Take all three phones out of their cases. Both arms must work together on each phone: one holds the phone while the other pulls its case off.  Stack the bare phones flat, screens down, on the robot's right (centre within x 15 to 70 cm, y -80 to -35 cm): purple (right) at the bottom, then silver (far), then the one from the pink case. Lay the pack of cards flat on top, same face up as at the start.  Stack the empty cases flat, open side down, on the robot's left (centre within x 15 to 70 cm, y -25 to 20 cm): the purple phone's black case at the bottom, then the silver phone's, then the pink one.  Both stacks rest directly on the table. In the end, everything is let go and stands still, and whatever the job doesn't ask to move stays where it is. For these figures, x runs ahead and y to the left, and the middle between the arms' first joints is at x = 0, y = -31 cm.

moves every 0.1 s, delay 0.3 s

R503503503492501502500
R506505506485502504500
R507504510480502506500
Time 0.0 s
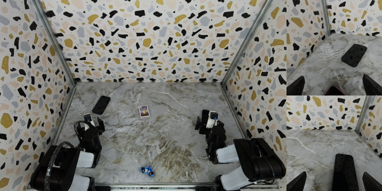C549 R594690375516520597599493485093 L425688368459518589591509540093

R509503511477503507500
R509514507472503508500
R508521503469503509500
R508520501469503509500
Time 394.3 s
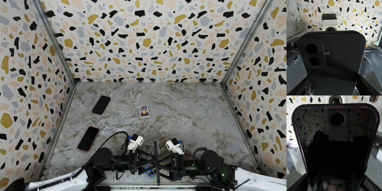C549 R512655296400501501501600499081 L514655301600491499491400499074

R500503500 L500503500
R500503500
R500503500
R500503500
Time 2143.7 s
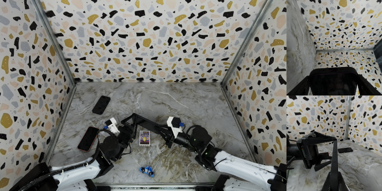C549 R514655340412500547547501588009 L492661354547496588497400497074

R476502446504469498492 L507476513510502502490
R476502445504468498492 L507475513510502502490
R475502443504467498492 L506474510510502502490
R474502441504466498492 L504474508510501502490
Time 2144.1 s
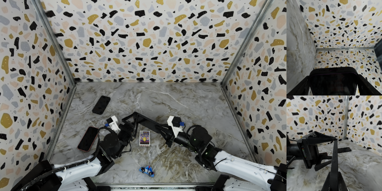C549 R515655341413500550550502587009 L493661356550496587497400497074

R473501440505465498492 L503474506510500502490
R473502440505465498492 L503474506510500502490
R473501440505465499492 L503474506510500502490
R473501440505465499492 L503474506510500502490
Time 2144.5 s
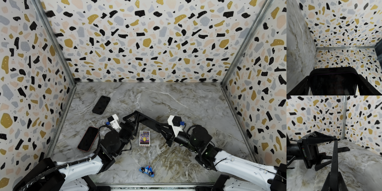C549 R515655342414501551551502586009 L494661357551497586497400497074

R473501440505465499492 L503474506510500502490
R473501440505465498492 L502474506510500502490
R473501440505465499492 L502474506510500502490
R473501440505465498492 L503474506510500502490
R473501440505465499492 L502474506510499501490
R473501440505465499492 L502474506510499501490
R473501440505465498492 L502474506510499501490
R473501440505465499492 L500500500500500500490
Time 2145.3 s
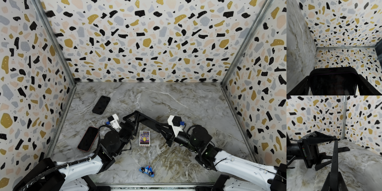C549 R515655342414501551551502586009 L494661357552497586498400498074

R473501440505465499492
R473501440505465499492
R473499440506465499492 L500496500
R473498440507465499492 L500495500
R473497440507465499492 L500494500503500500490
R473497440508465499492 L500493500504500500490
R473496440508465499492 L500492500504500500490
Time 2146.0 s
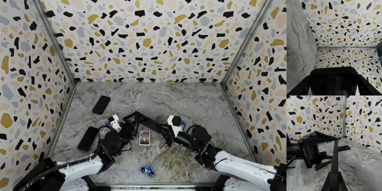C549 R515657342414502551551505586009 L494663357552499586497400500074

R473496440508465500492 L500492500504500500490
R473496440508465500492 L500492500504500500490
R473496440508465500492 L492489489508493501490
R473496440508465500492 L484487477511487501490
R474496441509466500492 L482487475511486501490
R477495446508469500492 L484486480510488502490
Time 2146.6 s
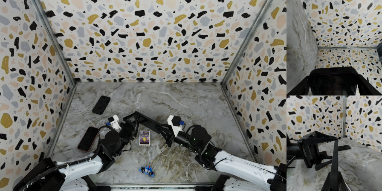C549 R515657342414503551551505586009 L494663357552500586497400501074

R481495453507473501492 L488486484509490503490
R483495457507475501492 L489487485508491503490
R484496460506477501492 L489489484507492504490
R486497463505479501492 L490491484506492503490
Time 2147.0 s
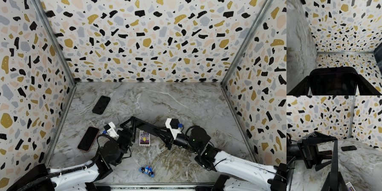C549 R513657337409503542542503590009 L490663350541497591496400498074

R487498466505481500492 L490492484505493503490
R489499469504483500492 L491494484504493503490
R491499473504485500492 L492495484504493503490
R492500477503486500492 L492497484503493503490
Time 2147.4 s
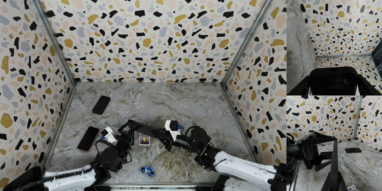C549 R511656334407501536536502593009 L487662345533494594496400495074

R494500480503488500492 L493498483503494503490
R495500483503490500492 L493498483503496503490
R496500486503492500492 L494499485503497503490
R497501490503494500492 L496499490502499503490
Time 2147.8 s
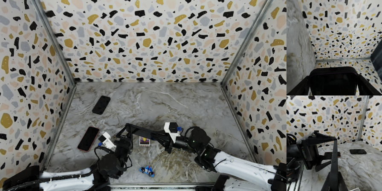C549 R509656330404501529529501596009 L485661340526493596497400494074

R499501493502496500492 L498500492502499502490
R499502496502497499492 L498501491
R500503497 L498502490501499502490
R500503498 L498503490
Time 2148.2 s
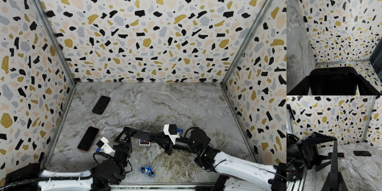C549 R508655327403500524524500597009 L484660336521492597498400492074

R500503500 L498503491501499501490
R501503502 L499503494
R501503504 L499502496
R502503505501503499492 L500501498
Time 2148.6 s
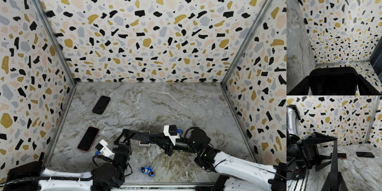C549 R508655325402500520520500598009 L483660333519492598499400492074

R502503506501504499492 L501502499
R502503506501504499492 L502503499501503501490
R502502506501504499492 L502503499501503502490
R502502506501503499492 L502503499501503502490
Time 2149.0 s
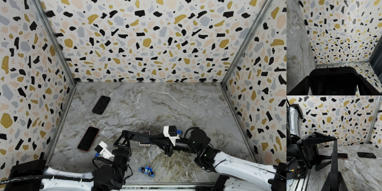C549 R508655325402500519519499598009 L482660332517492598499400492074

R502502506500503500492 L502502499
R501501506500503500492 L502502500
R501501506500503500492 L502501500
R501500506500503500492
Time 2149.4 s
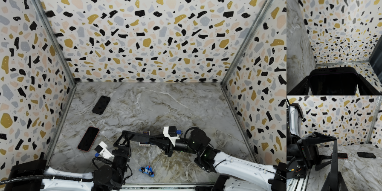C549 R508655324402500518518499598009 L482661332518491598498400491074

R501500506500503500492
R501500505500503500492
R501500505499503500492
R501500505499503500492
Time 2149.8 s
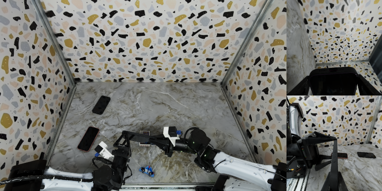C549 R508655324402500518518498598009 L483661332519491598498400491074

R501500505
R501500505
R501500504
R501501504
R501500504
R501501504
R501500503
R501500503
R501501503
R501500503
R500500502
R500501502
hold
R501500502
R500500501500501500514
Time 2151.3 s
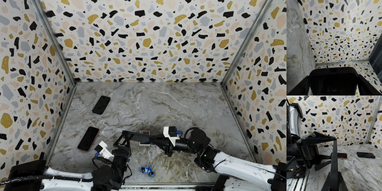C549 R508655325402500519519498598009 L483661332519491598498400491074

R500500501500500500514
R500499501501500500511
R500497499507499500500 L494497501499497493490
R499495498508499500500 L492495501499496490490
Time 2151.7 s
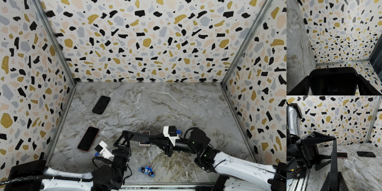C549 R508656325402501520520502598015 L483661332521491597502400490074

R499495498509499500500 L492494501499496490490
R500495499508499500500 L492494501499496491490
R500495499507499501500 L493495501499497492490
R500495499505499501500 L494496500499498494490
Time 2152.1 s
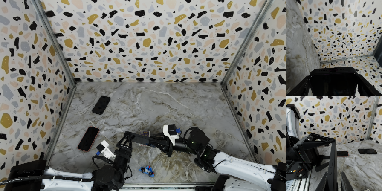C549 R508657325402502521521505598021 L485662332523492597507401490074

R499496498503499501500 L496496500500499496490
R500497498 L498498500
R500498499
R500498500
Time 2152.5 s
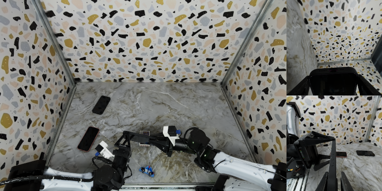C549 R508656325402501521521500598021 L483661332520491598501400491074

L501502500
L501502500
L501502500
L501502500
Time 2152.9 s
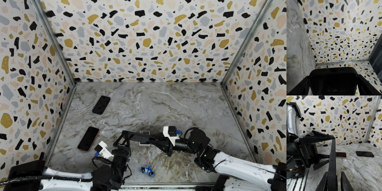C549 R508656325402501521521499598021 L482661332519491598499400491074

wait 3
R496499501
R491498502
R487498503
R485495504
R486491505
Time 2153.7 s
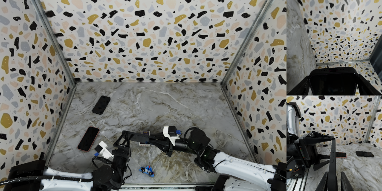C549 R508656325402501520520499598021 L482661332519491598499400491074

R488490506
R489491505
R489492505
R489493505
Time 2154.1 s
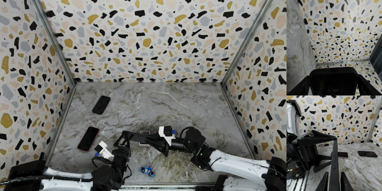C549 R504657325402502519519499598021 L482661332519491598500400491074

R489493506
R492493505
R495493504
R497493503
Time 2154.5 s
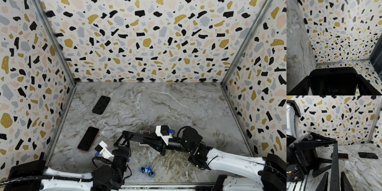C549 R501657326402502519519499598021 L483661332520491598500400491074

R497493503
R497493503
R497493503
R498495503
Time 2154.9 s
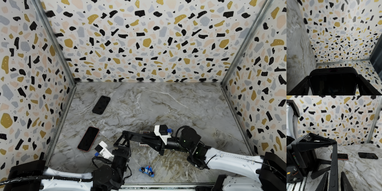C549 R500657326402502519519499598021 L483661332520491598500400491074

R499498502
hold
hold
hold
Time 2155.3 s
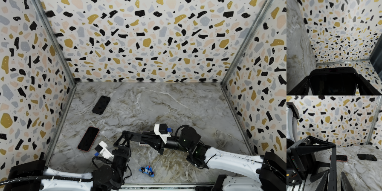C549 R499655327402501520520498598021 L483661332520491598500400491074

hold
R500500500500500500479
R500500500500500500479
R500500501500501500492
R500500500498500500492
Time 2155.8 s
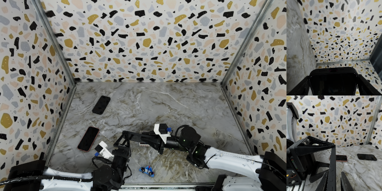C549 R499655327402501520520499598015 L483661332520491598500400491074

R500500501497500501492
hold
hold
hold
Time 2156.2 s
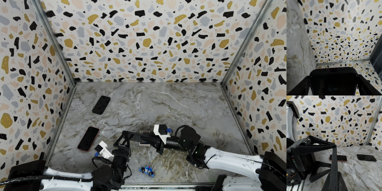C549 R499655327402501520520497598009 L482661332519491598500400491074

hold
L503498506500502500490
L504497513500503500490
L507496517501506500490
R500499497 L508495519501506501490
R500499495498497500493 L508493518501506501490
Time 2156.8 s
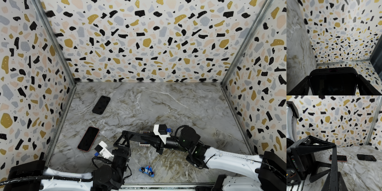C549 R499655327402501521521497598009 L482661332520491598500400491074

R499499491498495500493 L508492517501505501490
R497499487498493500493 L508491516501505501490
R496499484498492500493 L507490516501505501490
R495499482499491500493 L507489515501505501490
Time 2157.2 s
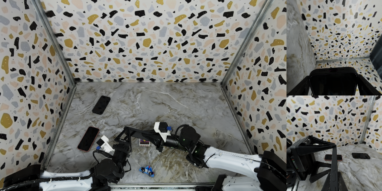C549 R500655331404501528528497596009 L484662338526491596499400491074

R494499479499489500493 L507488514502504501490
R493499477499488500493 L506488513502503501490
R493499475499486500493 L506486512503503500490
R492499473499485500492 L506485512503503500490
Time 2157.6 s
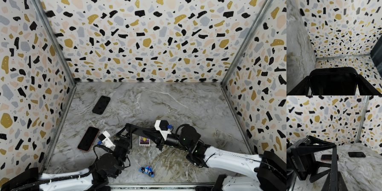C549 R501655334406501533533497594009 L486662341532491594499400491074

R491499471500484500493 L506485513503503500490
R490499469500484500493 L505484511503502500490
R490498468500483500493 L504485508503501500490
R489499466500482500492 L503485506504500500490
